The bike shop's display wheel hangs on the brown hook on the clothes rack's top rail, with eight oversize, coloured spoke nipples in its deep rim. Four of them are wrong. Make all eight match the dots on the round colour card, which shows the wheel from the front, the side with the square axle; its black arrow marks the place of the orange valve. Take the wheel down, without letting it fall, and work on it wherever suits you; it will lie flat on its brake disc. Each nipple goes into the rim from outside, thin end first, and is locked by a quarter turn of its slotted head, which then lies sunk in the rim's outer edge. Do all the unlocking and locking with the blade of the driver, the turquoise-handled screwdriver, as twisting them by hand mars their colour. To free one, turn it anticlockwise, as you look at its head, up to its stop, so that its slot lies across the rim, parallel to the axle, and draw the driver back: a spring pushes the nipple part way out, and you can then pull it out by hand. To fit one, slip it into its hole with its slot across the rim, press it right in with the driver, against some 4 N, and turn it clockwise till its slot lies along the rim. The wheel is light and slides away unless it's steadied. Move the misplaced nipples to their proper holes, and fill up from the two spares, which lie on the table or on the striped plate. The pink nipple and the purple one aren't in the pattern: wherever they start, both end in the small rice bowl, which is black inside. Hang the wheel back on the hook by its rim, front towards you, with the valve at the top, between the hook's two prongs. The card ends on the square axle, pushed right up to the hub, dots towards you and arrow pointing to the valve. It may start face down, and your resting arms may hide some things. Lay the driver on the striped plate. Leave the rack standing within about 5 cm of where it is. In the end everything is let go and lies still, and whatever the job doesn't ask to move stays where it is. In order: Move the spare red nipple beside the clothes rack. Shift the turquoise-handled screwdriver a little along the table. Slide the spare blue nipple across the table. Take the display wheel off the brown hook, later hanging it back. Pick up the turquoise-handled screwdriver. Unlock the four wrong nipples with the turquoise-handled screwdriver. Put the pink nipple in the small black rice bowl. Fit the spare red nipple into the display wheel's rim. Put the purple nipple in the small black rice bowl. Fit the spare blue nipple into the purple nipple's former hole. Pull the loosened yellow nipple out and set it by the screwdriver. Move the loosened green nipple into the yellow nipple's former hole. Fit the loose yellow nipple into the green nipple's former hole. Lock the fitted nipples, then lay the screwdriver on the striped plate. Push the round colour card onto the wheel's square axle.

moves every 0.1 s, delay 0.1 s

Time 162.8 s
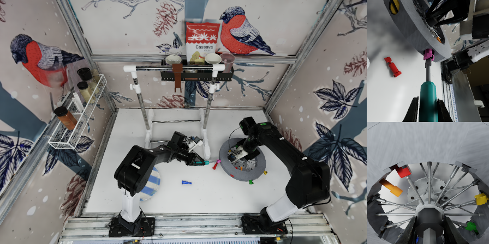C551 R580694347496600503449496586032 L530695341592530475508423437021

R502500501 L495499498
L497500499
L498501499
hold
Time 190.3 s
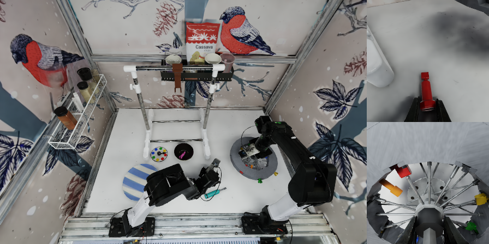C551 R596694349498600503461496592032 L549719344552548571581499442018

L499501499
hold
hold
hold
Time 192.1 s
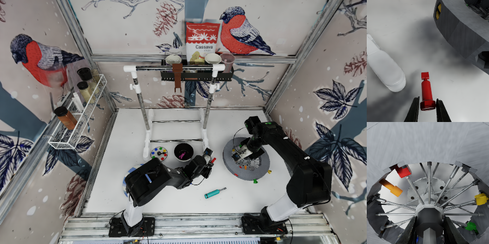C551 R586694348497600503448496586032 L542708347572552547565475429019

L501472482487529482490
L501471481487529482490
L501469481487530481490
L502467482488530480490
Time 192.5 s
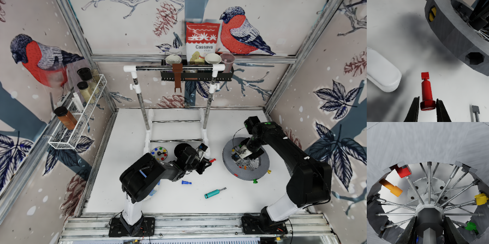C551 R585694348497600503448496585032 L539705346585546523546455423019

L501468483488530480490
L498474482486530482490
L497479481485529483490
L496478481485528484490
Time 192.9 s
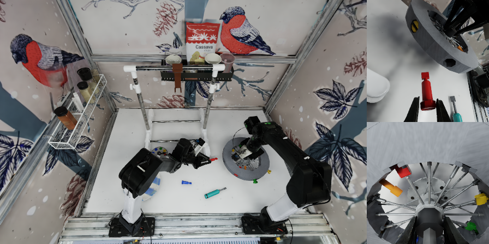C551 R585694348497600503448496585032 L538699347594533499520440422019

L501480482489523487490
L504483484492518490490
L507485486495513492490
L505488489497510494490
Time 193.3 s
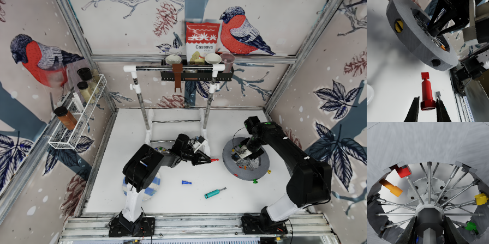C551 R585694348497600503448496585032 L539697345596524483504432427019

L506489491499508495490
L507489494500506495490
L507489494501506495490
L505491493501505495490
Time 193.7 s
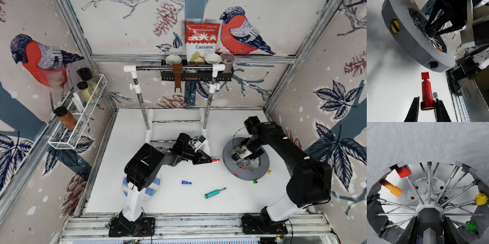C551 R585694348497600503448496585032 L540696345595523481502430429019

L503490494501505496490
L502490494502505495490
L502490494502505496490
L502490494502505496490
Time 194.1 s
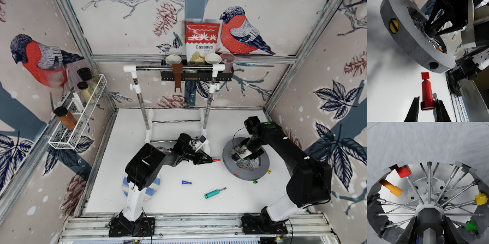C551 R585694348497600503448496585032 L541696345595522480501430429019

L502492495502504496490
L501493496502503497490
L501495498501502498490
L500498499
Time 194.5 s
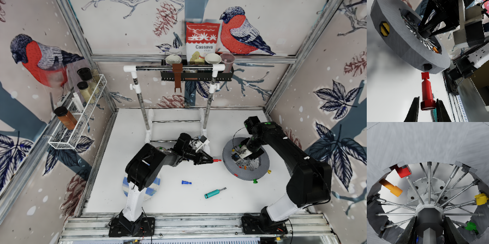C551 R585694348497600503448496585032 L541694344595519477497431428019

hold
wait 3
R498500500500501500490
R495500499500502500490
R491500499
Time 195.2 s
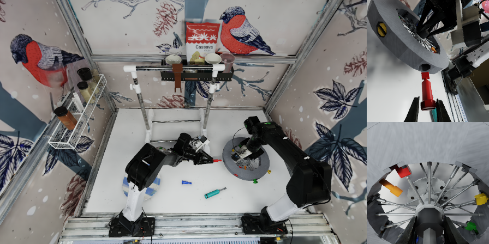C551 R585694348497600503448496585032 L541694344595519476496431428019

R489500498
R489500498500503500490
R490500498500504500490
R492500498500504500490
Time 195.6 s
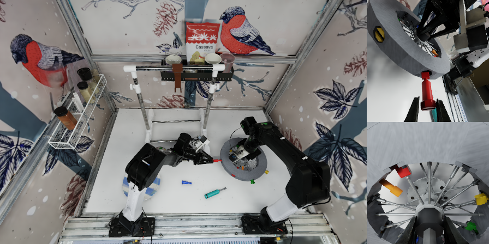C551 R581694347497600503448496585032 L541694344595519476496431428019

R493500498500504500490
R493500498500503500490
R492500498500503500490
R495500499
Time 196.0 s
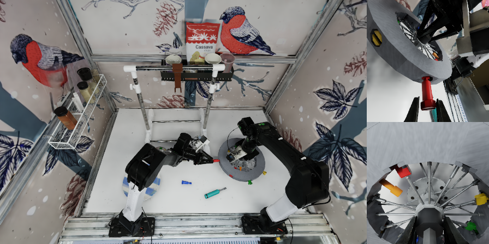C551 R578694347498600503450496586032 L541694344595519476496431428019

R497500500
hold
hold
hold
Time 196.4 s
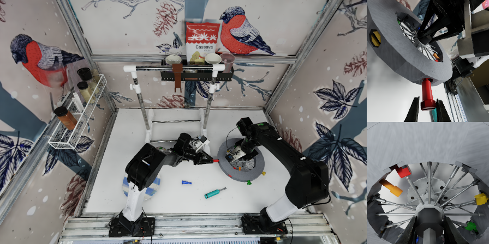C551 R578694346498600503451497587032 L541694344595519476496430428019

hold
hold
hold
R495500499500501501490
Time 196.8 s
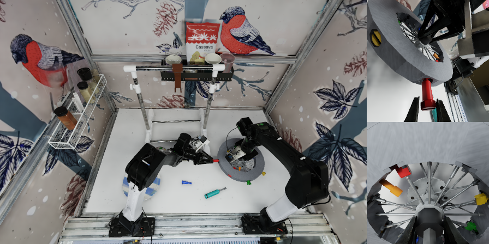C551 R578694346498600503451497587032 L541694344595519477497430428019

R492500498
R490500498500502501490
R490499498
R491500498500503501490
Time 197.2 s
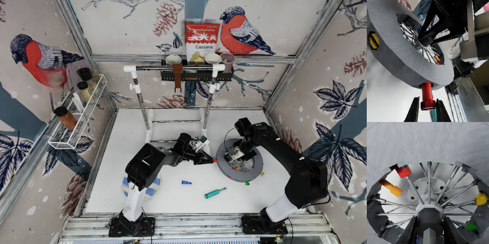C551 R575694346498600503452497588032 L541694344595519477497430428019

R491499497500503501490
R493499498500503501490
R496500499
R497500499
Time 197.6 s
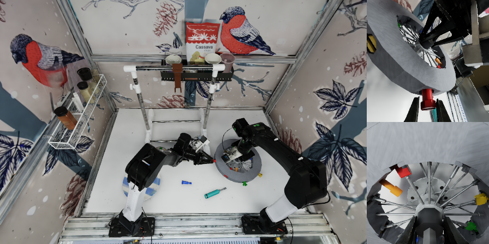C551 R574694345498600502455497589032 L541694344595519477497430428019

R497500500
R497500500
R496500500
R496500500
R497500500
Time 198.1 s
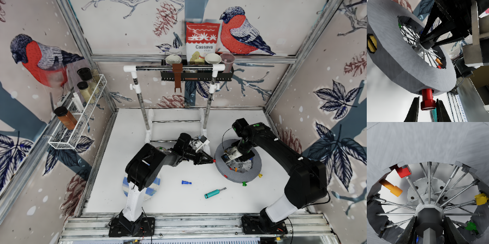C551 R574694345498600502456497590032 L541694344595519477497430428019

R497500500
R497500500
R497500501
R497500500
R498500500
R498500500
R498500500
R498500500
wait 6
L501499500501500500516
L500499500501500500516
L500499500501500500514
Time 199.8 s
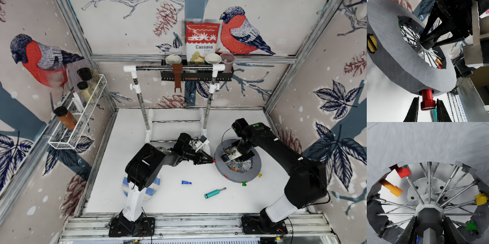C551 R572694345497600503455496589032 L541694344595519477496431428032

R504500499
R504500499
R504500499
R509500500 L493502500
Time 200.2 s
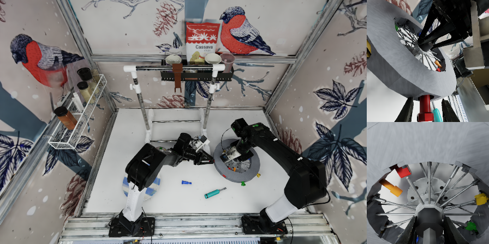C551 R572694345497600503455496589032 L541694344595519477496431427033

R513500501 L486502499
R525499504500508499490 L484502498501499501500
R537499507500515498490 L484503495502499502500
R541498508501521496490 L488505495504498503500
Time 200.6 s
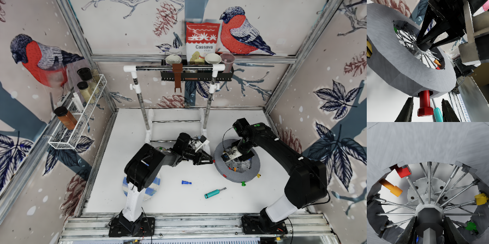C551 R575695346493600502459496591032 L540693344596519478495435424033

R538498507501524495490 L493507495505497504500
R524498504501525496490 L496509495506495505500
R515497502501525496490 L498510496506495505500
R511497501500538496490 L499510496507494505500
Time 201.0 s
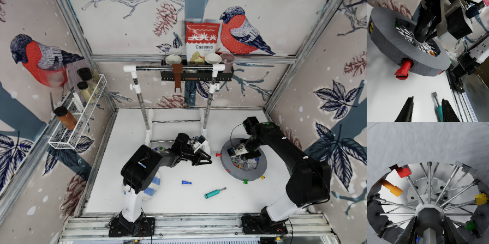C551 R582695348494600503480496598032 L539692343596522482498443418033

R511497500500551496490 L500510496507494505500
R511497500499561496490 L500510496508494505500
R511497500499566496490 L500509498509494505500
R511497500499569497490 L500508499509494504500
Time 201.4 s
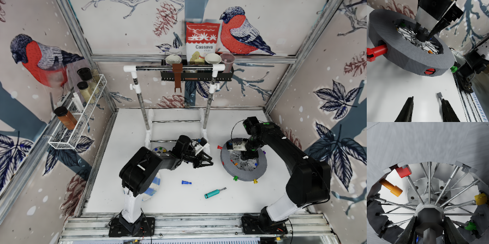C551 R582695349495600503527498596032 L541693342596526488503451413033

R511497500499570497490 L500508498509494504500
R511497500499571497490 L500508498510494504500
R510497500499571497490 L500507499510494504500
R510497500499572497490 L500505500511494504500
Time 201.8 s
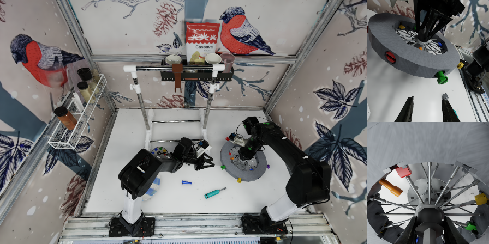C551 R581695349496600503579501562032 L542694341595530495507461408033

R510497499499572497490 L499506500510494503500
R511497499499572497490 L499506499510493503500
R511497499499572497490 L499507499510493504500
R511496500500572496490 L500506500511493504500
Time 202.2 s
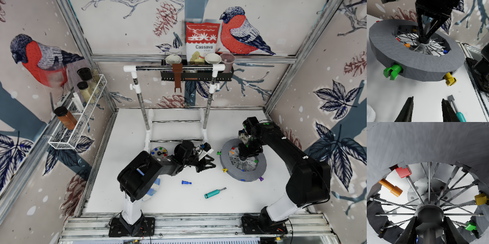C551 R582695350498600502600502501032 L544695340595532502511472405033

R511496500500572496490 L500504501511494503500
R511496500500572496490 L499505501511493503500
R512496500500572496490 L498506501510493503500
R512495501500572496490 L498506500510493503500
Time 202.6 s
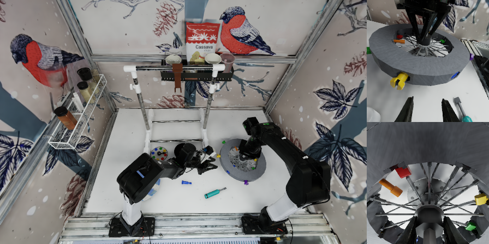C551 R582695350498600499580501440032 L545695339594533509516484403033

R512495501500572496490 L499505501511493503500
R513495501500572496490 L499505501511493503500
R513495501500571496490 L499504501511493503500
R513495501501559495490 L500504503510494503500
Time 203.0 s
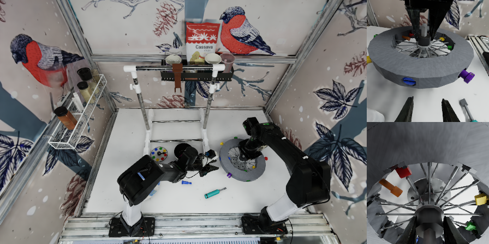C551 R583695350496600498527499404032 L547695338593534517519495402033

R513495501501547495490 L501504504508494503500
R513495501501532494490 L499504504506495502500
R513496501501520494490 L501504504503496502500
R513496501502512494490 L502504504501497501500
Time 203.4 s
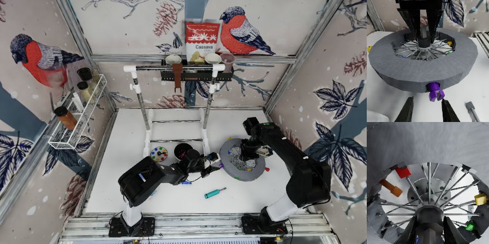C551 R583695349496600497492497400032 L548695339591534522522504403033

R512496501502508494490 L503504503
R512496501502506494490 L503504504
R513496501502505494490 L501506504
R512496501502503494490 L499508503498498502500
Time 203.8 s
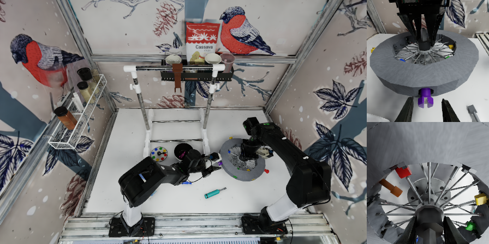C551 R583695349495600498487497401032 L550694339592533523523505403033

R511497501501502495490 L498510503498498502500
R507499500500501496490 L498510502498498502500
R505500500 L498510502498498502500
R503500499 L498510502497498502500
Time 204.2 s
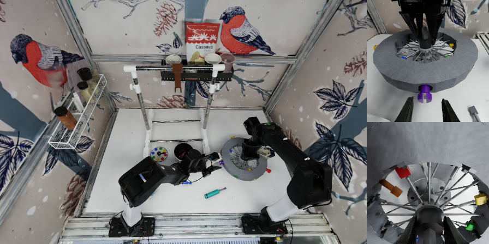C551 R585694350499600499485499401032 L550694339591533524523505403033

L499509501497499502500
L499506500
L499504500
L499502500
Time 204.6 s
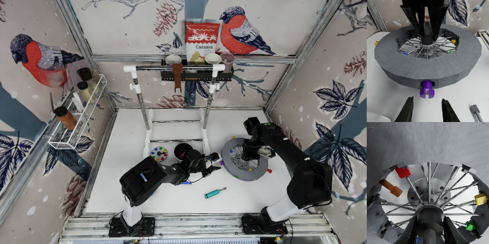C551 R586694349500600499485499401032 L549696339591534524524505403033

L499502500
L499502500
hold
hold
